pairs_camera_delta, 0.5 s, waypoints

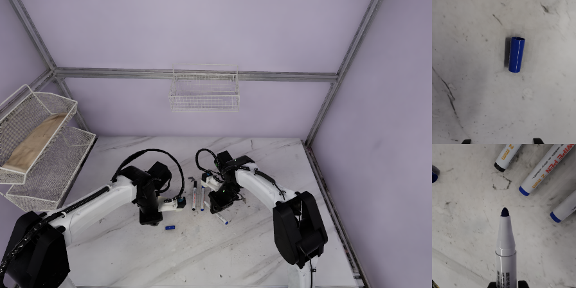R -5 242 785, -41 73 55, 69 -15 71, 12. L -217 261 753, -3 68 73, 22 72 -66, 36. Camera 823, 2 -68 -73

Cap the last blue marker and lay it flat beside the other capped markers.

R: position x=+8 y=-15 z=-7 rotation rx=-0.6 ry=-7.3 rz=+2.9 grip=-12 | L: position x=+24 y=+5 z=+2 rotation rx=-0.4 ry=+2.7 rz=+2.6 grip=-1
